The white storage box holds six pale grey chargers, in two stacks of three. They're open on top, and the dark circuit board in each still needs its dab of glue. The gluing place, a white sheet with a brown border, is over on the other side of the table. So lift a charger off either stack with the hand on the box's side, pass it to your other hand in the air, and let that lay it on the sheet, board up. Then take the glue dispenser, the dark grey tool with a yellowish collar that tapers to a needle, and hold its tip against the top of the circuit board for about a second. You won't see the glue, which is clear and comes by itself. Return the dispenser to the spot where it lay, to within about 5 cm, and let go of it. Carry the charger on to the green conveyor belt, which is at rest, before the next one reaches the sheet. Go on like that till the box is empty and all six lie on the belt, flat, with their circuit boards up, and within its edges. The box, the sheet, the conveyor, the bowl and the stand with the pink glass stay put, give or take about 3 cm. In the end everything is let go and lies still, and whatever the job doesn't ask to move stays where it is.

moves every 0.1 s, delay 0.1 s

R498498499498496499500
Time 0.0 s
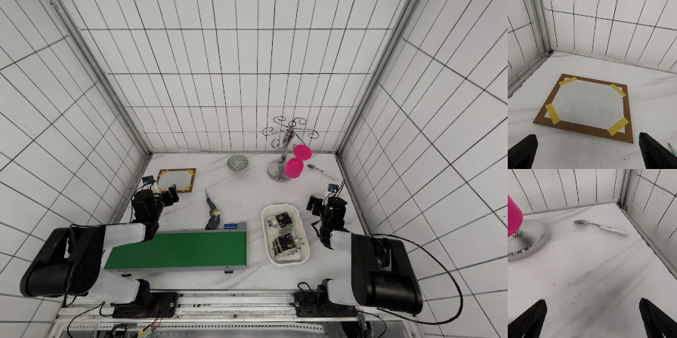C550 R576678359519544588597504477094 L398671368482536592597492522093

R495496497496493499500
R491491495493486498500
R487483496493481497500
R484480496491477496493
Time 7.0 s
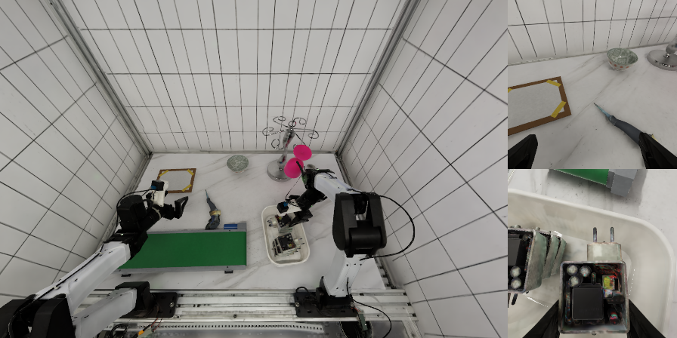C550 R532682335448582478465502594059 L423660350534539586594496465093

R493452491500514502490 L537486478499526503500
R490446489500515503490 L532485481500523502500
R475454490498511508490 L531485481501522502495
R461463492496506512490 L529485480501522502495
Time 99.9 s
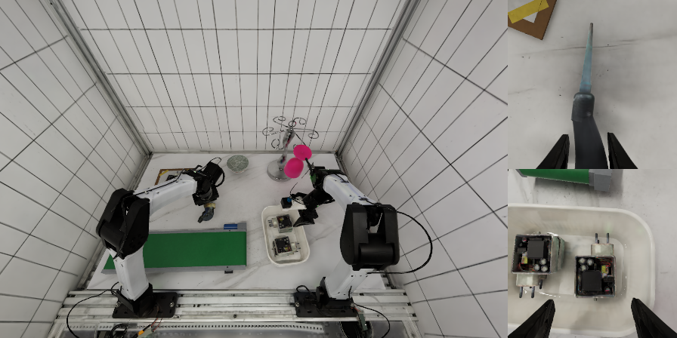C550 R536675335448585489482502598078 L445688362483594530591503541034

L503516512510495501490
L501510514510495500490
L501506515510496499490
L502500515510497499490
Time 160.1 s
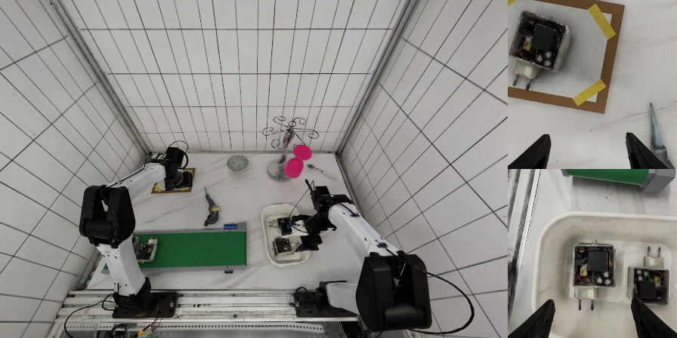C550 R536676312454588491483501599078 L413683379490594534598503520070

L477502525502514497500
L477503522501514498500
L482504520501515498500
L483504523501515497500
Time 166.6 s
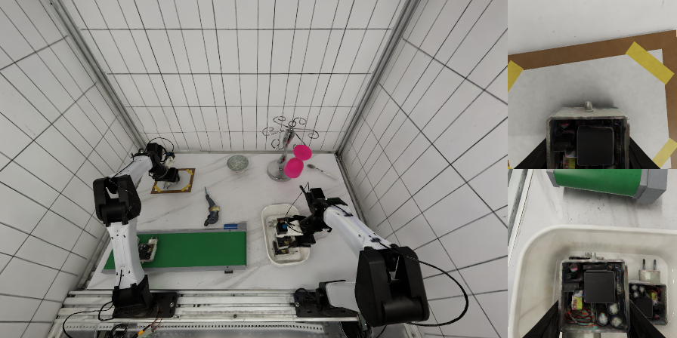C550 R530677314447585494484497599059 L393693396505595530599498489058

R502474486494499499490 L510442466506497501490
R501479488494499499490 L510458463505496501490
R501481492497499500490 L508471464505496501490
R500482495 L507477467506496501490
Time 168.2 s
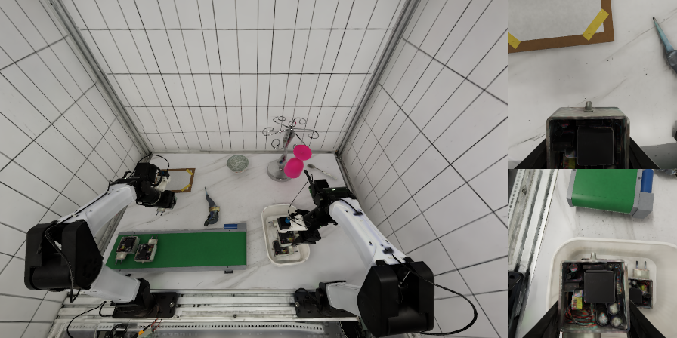C550 R531665312448585489483502598059 L406677350503595531600499493058

L505482478505495501490
L504482478505495501490
L505485474504495501490
L507487464503495501490
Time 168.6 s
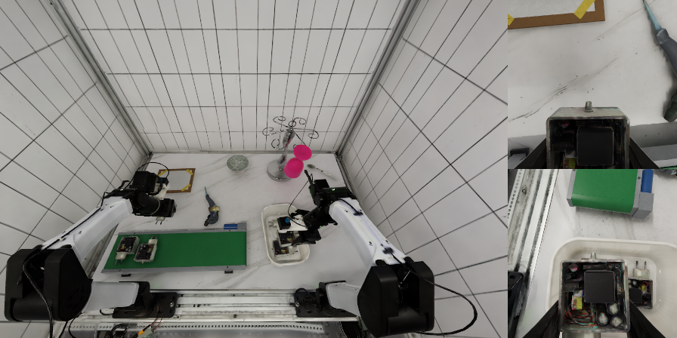C550 R531665312448585489483502598059 L409675340503594533600499495058

L504486474503495501490
L503485475504494501490
L504487471503494501490
L506489462502494501490
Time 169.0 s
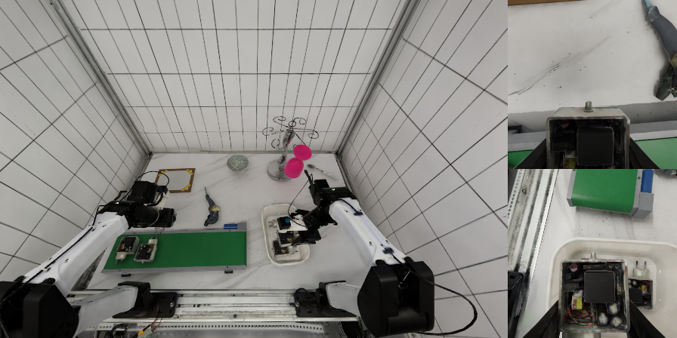C550 R531665312448585489483502598059 L412674330502594534600499496058

L503488472502495501490
L502491473502494501490
L501494474501494501490
L503495472501494501490
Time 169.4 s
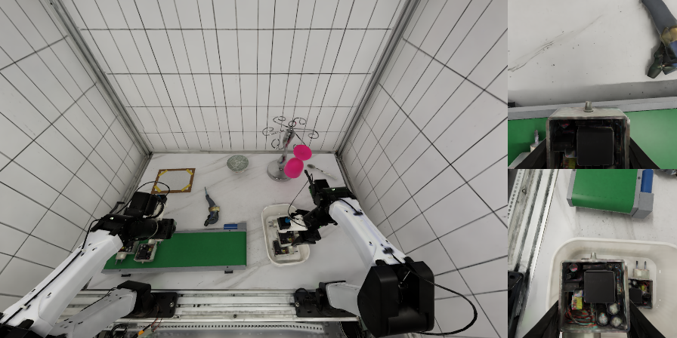C550 R531665312448585489483502598059 L416672319502594535600499496058

L501493477502494501490
L498498485502494501490
L496502490502494501490
L496504493502494501490
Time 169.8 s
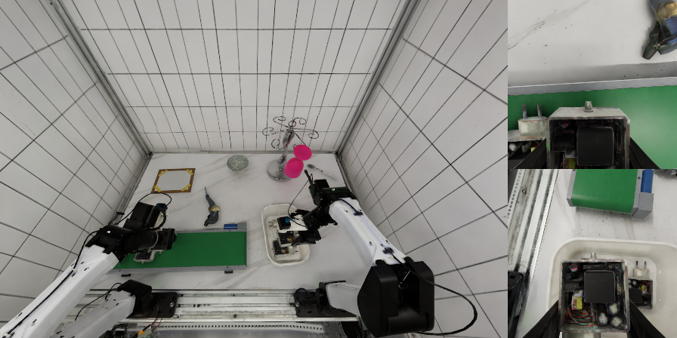C550 R531665312448585489483502598059 L418673311502594534600499497058

L497501497503495501490
L497498500504495501490
L497497504504496501490
L497498506505496501490
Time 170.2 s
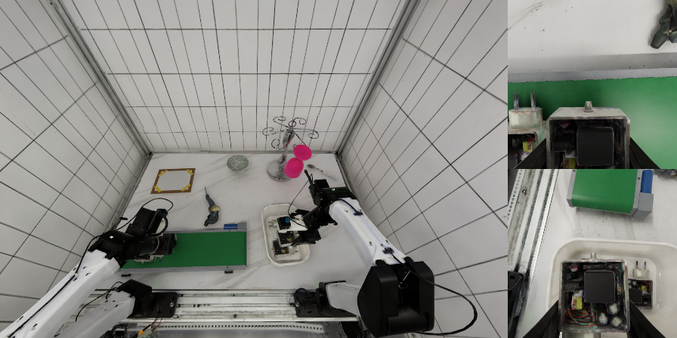C550 R531665312448585489483502598059 L417677308500595532600500499058

L497499507505497501490
L497498508505497500490
L498494508506497500490
L498492509506497500490
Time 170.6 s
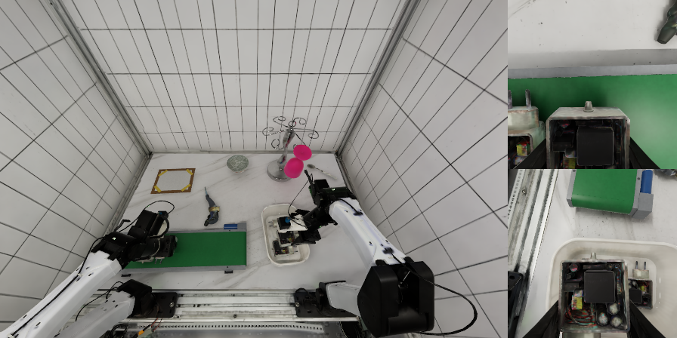C550 R531665312448585489483502598059 L417680307500595531600500500058

L499491509506497500490
L498491508505497500490
L498491508505497500490
L497491508505497501490
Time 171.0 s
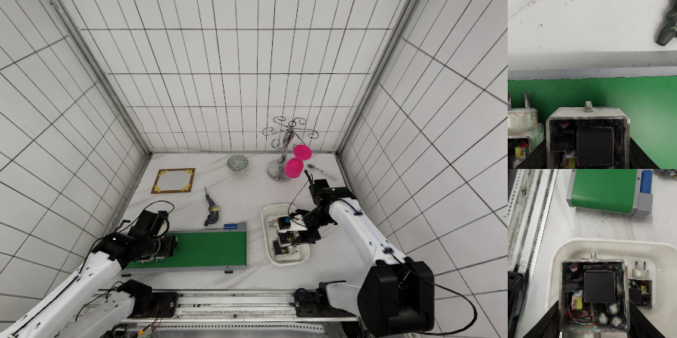C550 R531665312448585489483502598059 L417680308500595532600500500058

L498491507505498501490
L498492506504498500490
L500493505
L501494504
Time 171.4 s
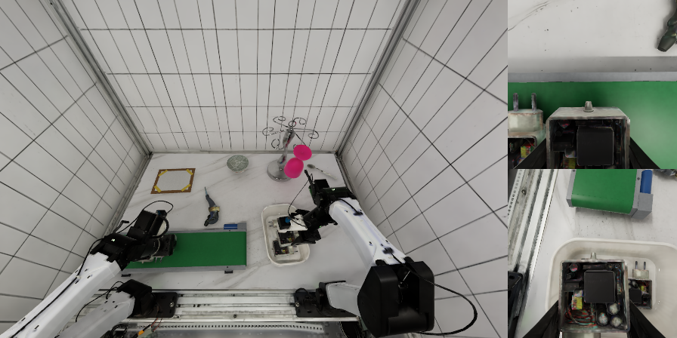C550 R531665312448585489483502598059 L417679309498594535600501502058

L501495503
L500497502
hold
hold
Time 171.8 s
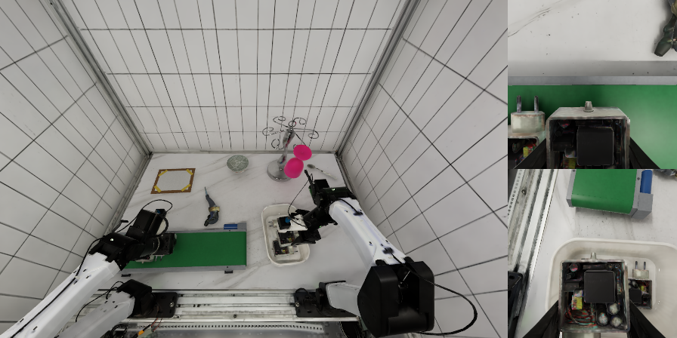C550 R531665312448585489483502598059 L417678310499593536600500502058

hold
L501505501
L501511502
L500515501
L499519499
L499520496
L499518496
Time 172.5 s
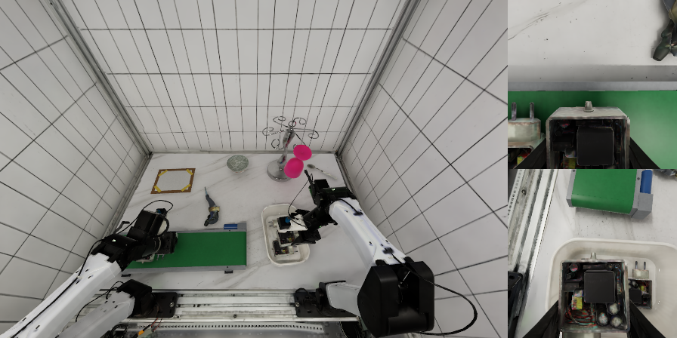C550 R531665312448585489483502598059 L417679311500592539600499502058

L499514496
L498512496
L498510496497500501490
L498510495497500501490
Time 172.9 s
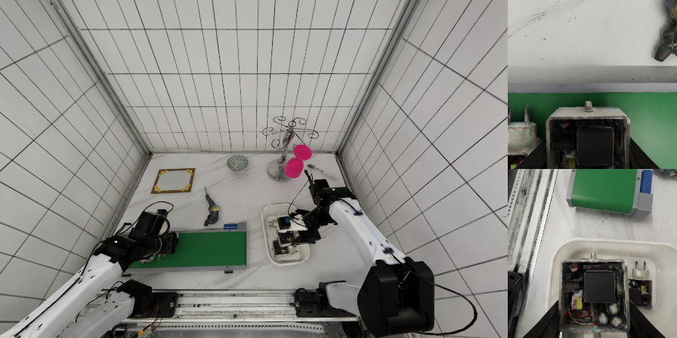C550 R531665312448585489483502598059 L418680311500592540600499502058

L498511494496500501490
L498510494497500501490
L498509495497500501516
L498506496498500501516
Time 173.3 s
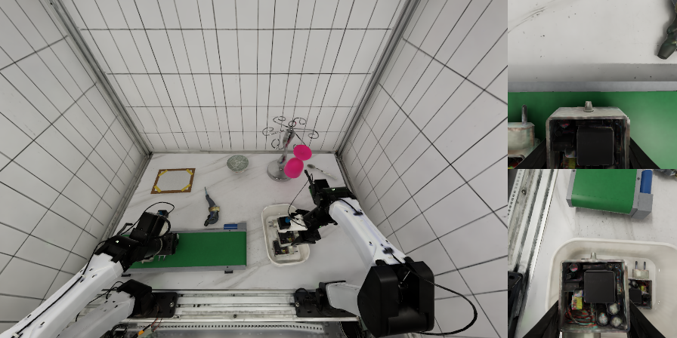C550 R531665312448585489483502598059 L417682311499593538600500502060

L499502499499500500512
L499502498
L499502498
L500502498
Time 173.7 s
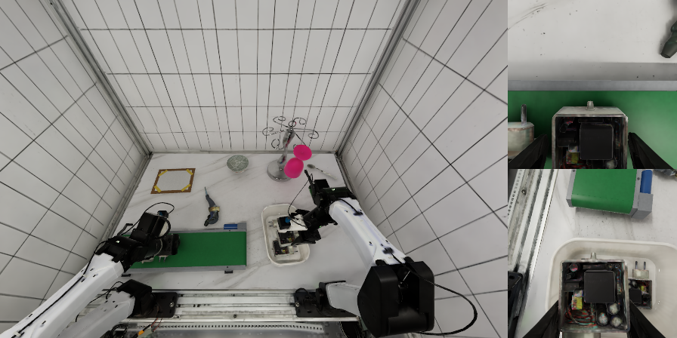C550 R531665312448585489483502598059 L417683311499593538600500503073

L500501498
hold
L500489499
L500478499
L501463500
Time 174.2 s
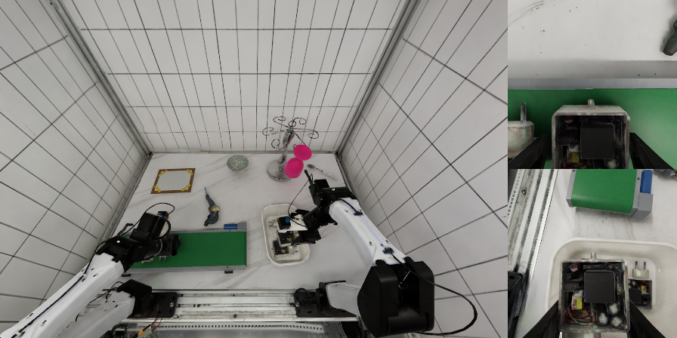C550 R531665312448585489483502598059 L417683310499593536600501503073

L503452502502501499500
L504451500501502499500
L511460499502509497500
L518468499504515496500
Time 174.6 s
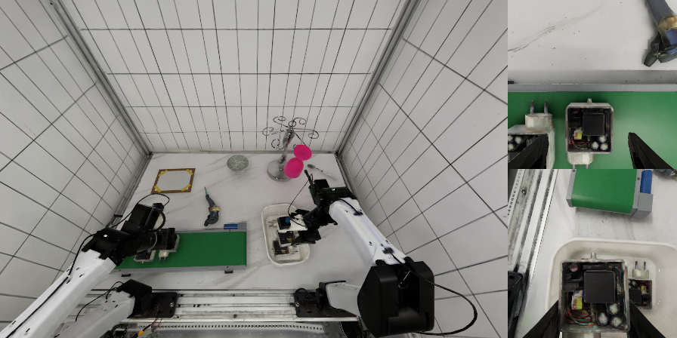C550 R531665312448585489483502598059 L417669312499592539600500502073

L524478500506521494500
L529481503509524492500
L531481507511525491500
L534481511513525490500
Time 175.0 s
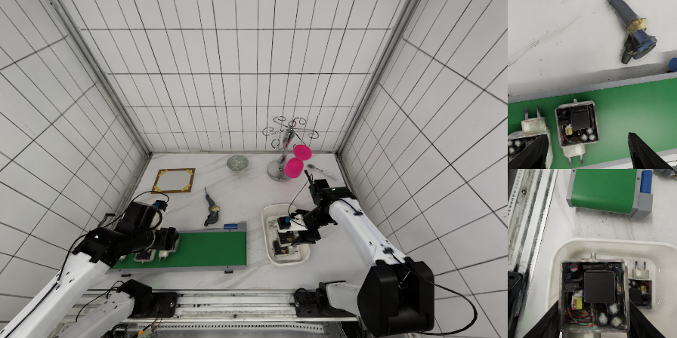C550 R531665312448585489483502598059 L422664312510590542599496485073

L535482512513526490505
L536483511513527490505
L536484510513527489500
L536483510514527489500
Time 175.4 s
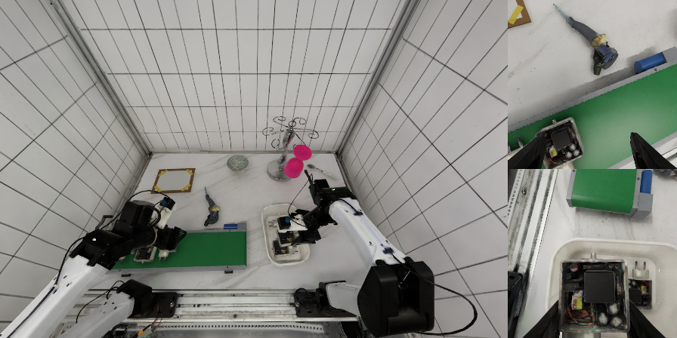C550 R531665312448585489483502598059 L430661315527584547592491463077

R490498505499500502490 L536482510514527489500
R480496511498499505490 L535481511515527489500
R468494518498498509490 L533482510513525489500
R461491524498498511490 L530484509512523490500
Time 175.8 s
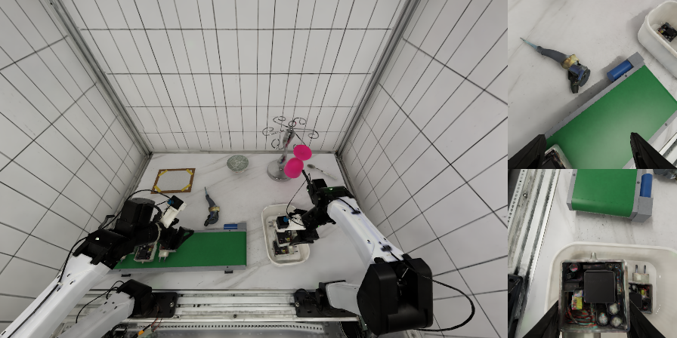C550 R528665312446583487482503598059 L439658317545576546580489441077

R458489527499499513490 L528484507511521490500
R456488527499499513490 L527483507511520491505
R456488527499499514490 L526484506511519491505
R455488527499499514490 L525483506511519491500
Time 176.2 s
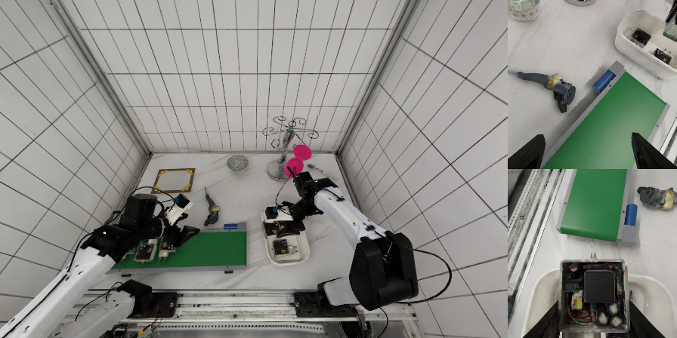C550 R516664319438577483478504598059 L445656319558570542567489426080

R467490521499500511490 L520484504510514492500
R465490520499499511490 L520483504510514492500
R462489520499499511490 L521483504510515491500
R455489523499498513490 L523484505510517491500
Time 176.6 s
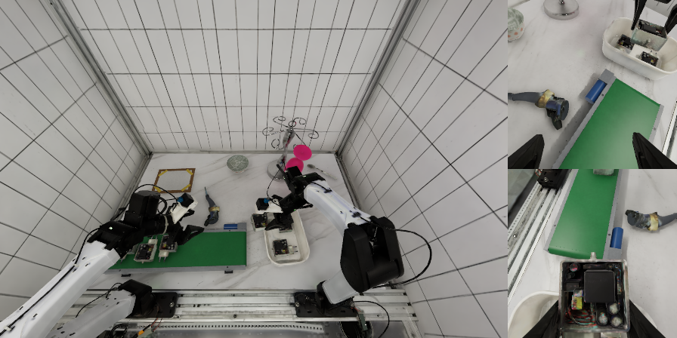C550 R506662325431570481477503597059 L450655321566564538557490418081

R465491518499499510490 L519485503508514492500
R465491514499499509490 L519483503509514492500
R465491510499500508490 L519481503509514492500
R462491509500499508490 L519481504509514492500
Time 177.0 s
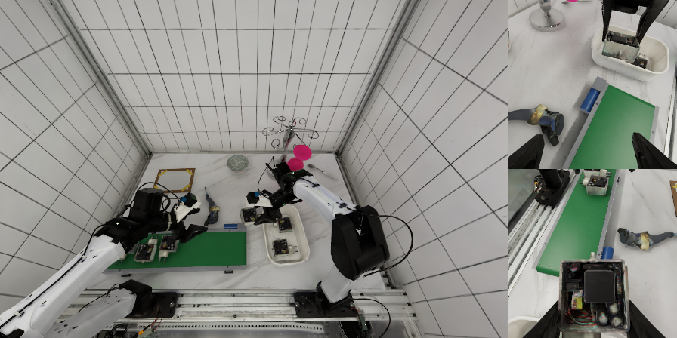C550 R496661329426564478475504597059 L454655322573560533546492412081

R468493509500500506490 L517481503508513493500
R473494508501500505490 L516478503509512493500
R477495506501501504490 L515477503509510493500
R478495504501501503490 L514478503508509493500
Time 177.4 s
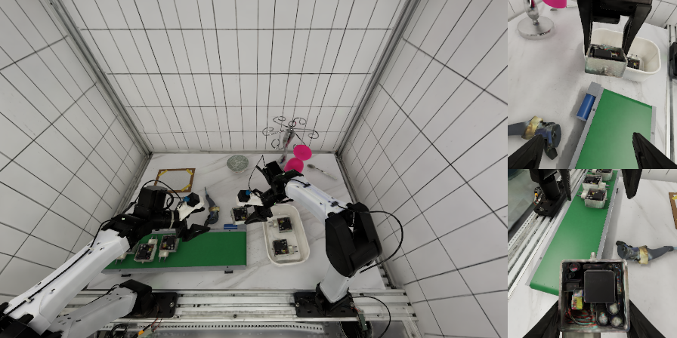C550 R488660329424561477474504596059 L456655323577557528538493408081

R480496504501500503490 L513480502507508494500
R483497504 L511481503506508494500
R485498505 L511481502506507494500
R485498505 L511481502506507494500
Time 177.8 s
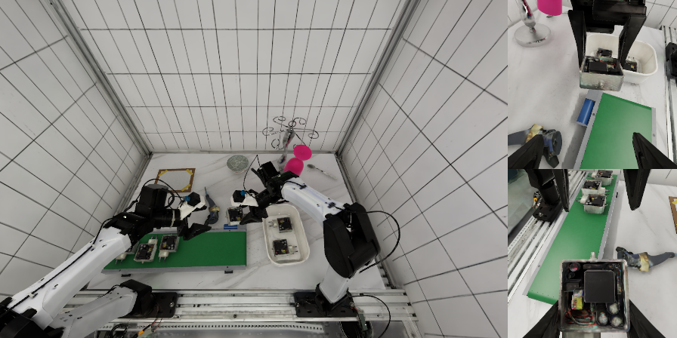C550 R484660328424560477474504596059 L458654323579555526534495406081

R484498504 L511481501506507494500
R485498504 L511481502506507495500
R488498505 L510482502505506495500
R491499506 L509482501505505495500
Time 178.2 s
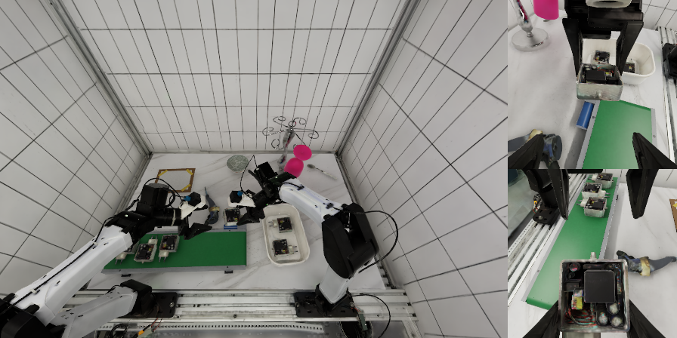C550 R481659327423560476474505596059 L459653324581554524532496405081

R493499507 L508483501504504495500
R493499507 L507483500504504495500
R493499507 L507484500504504496500
R494499506 L506486500504504496500
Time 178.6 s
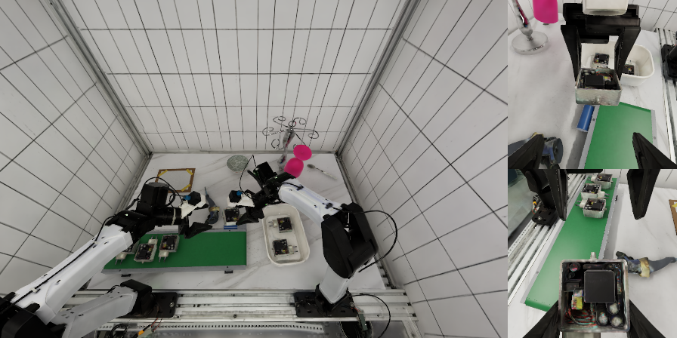C550 R481659328423559476474505596059 L459652324582552524530496405081

R496498504 L505490500503503497500
R498499502 L503495499
L501498499
hold
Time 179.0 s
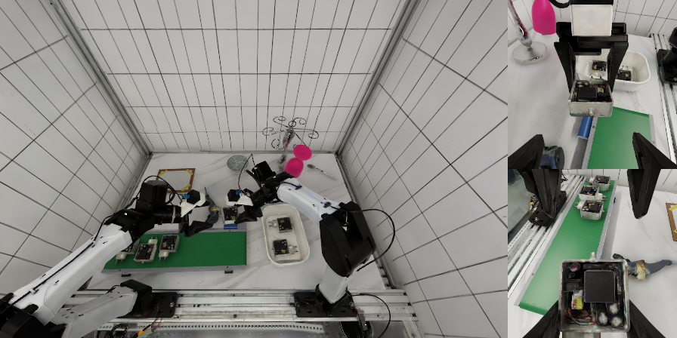C550 R479659329422559477474503596059 L461649324584549523527498404081

hold
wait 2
L508507502
L517513503
L523517506500499500500
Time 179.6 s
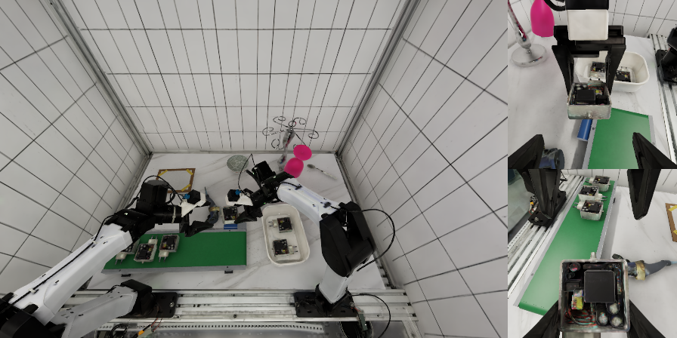C550 R479659329422559477474502596059 L462648324585548522525500403081

L519522508499497501500
L514522510499495501500
L509517509499495501500
L507515508499495501500
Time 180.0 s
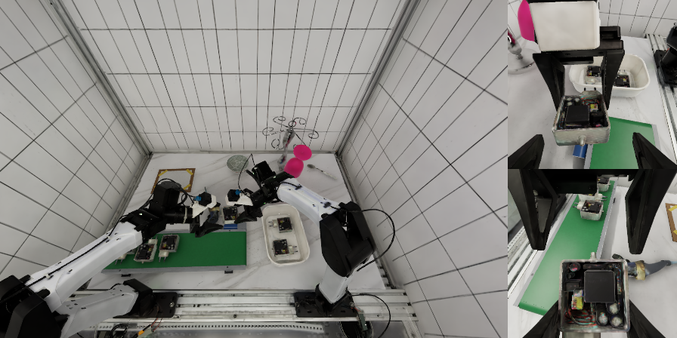C550 R479659329422559477474502596059 L470652324586547520522501403081

L505514507498495502500
L505516506498495502500
L504517505497495502500
L504516505497495502500
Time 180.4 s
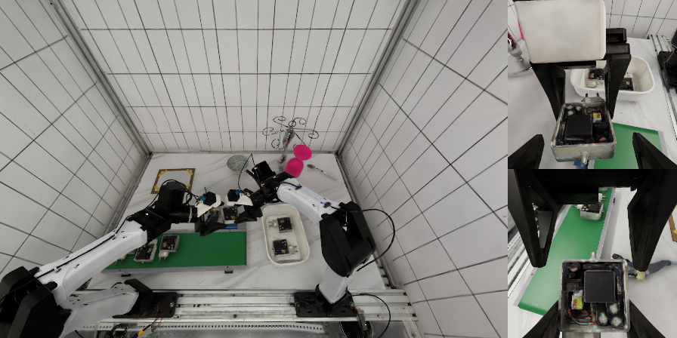C550 R479659329422559477474502596059 L473653326586546521523502403081

L503517505497495502500
L502516504497496502500
L499514503497496502491
L497513502497496502491
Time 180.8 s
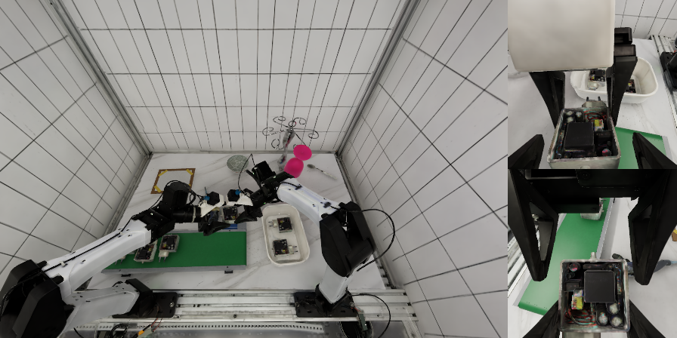C550 R479659329423559478474502596059 L475654327586546521523502403080

L497513501497496502494
L496513501497496503500
L496513501497496503500
L497511500497497502500
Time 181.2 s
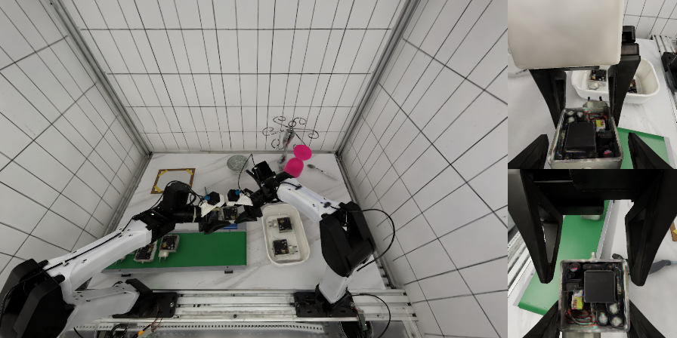C550 R479659329423559478474502596059 L475655327586546522525501403073

L498508500498498502495
L499505500499499501495
hold
hold
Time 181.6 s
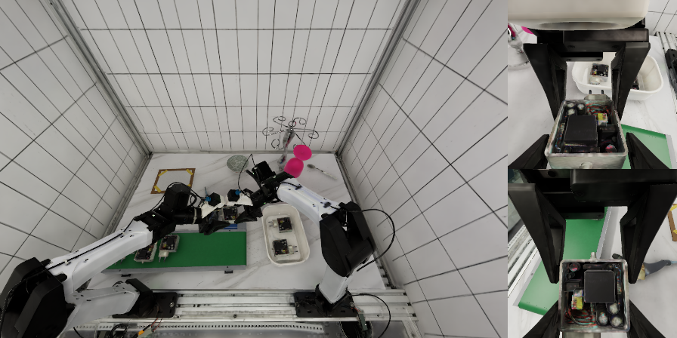C550 R479659329423559478474502596059 L474657327584549523527500404068

hold
hold
L500499500500500500477
L500499500500500500477
L500499499500501500488
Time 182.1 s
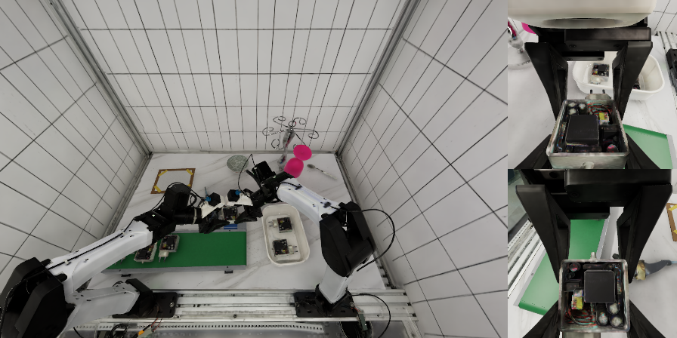C550 R479659329423559477474502596059 L474657327584549524527500404058

L500499499500501500488
L500499499500501500488
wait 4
R500500500500500500520
R500500500500500500520
R500500500500500500515
